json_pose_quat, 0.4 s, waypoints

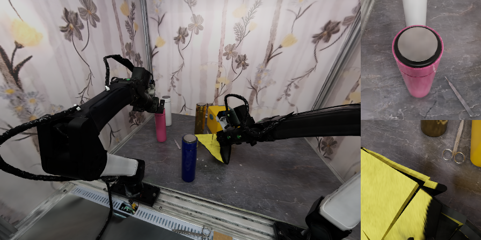R 276 -1 145, 60 45 -66, 60 -80 1, 9. L 270 336 259, 76 10 -65, 12 -99 -1, 97. Camera -283 25 536, 84 25 -48, 29 -96 0
{"right": {"position": [0.276, -0.001, 0.145], "rotation": [0.126, -0.864, -0.290, -0.392], "gripper": 0.009}, "left": {"position": [0.270, 0.336, 0.259], "rotation": [0.028, -0.905, -0.054, -0.420], "gripper": 0.097}}

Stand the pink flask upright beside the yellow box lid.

{"right": {"rotation": [0.127, -0.864, -0.289, -0.391], "gripper": 0.000}, "left": {"position": [0.317, 0.342, 0.209], "rotation": [0.030, -0.888, -0.054, -0.456]}}
